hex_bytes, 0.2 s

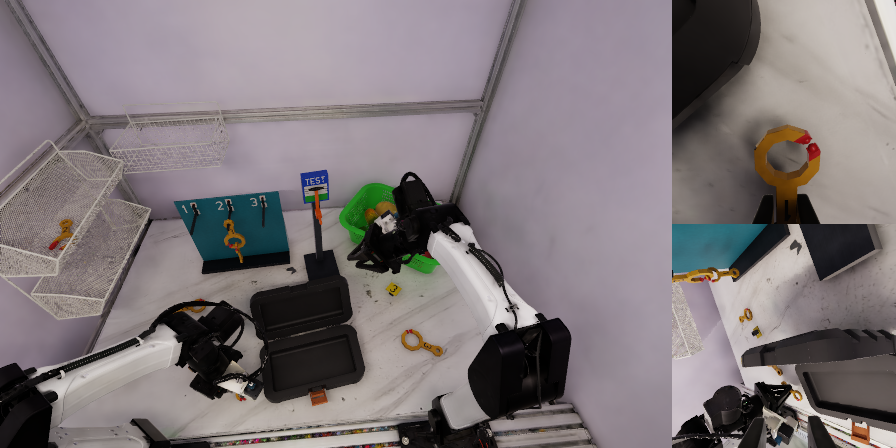R 40 569 439, -69 70 18, 67 72 -21, 24. L -253 788 242, 14 99 -8, -42 -2 -91, 10. Camera 822, -1 72 70, 100 1 0

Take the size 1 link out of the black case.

800800800800800800BE77EF7F984B7F2809800FFF
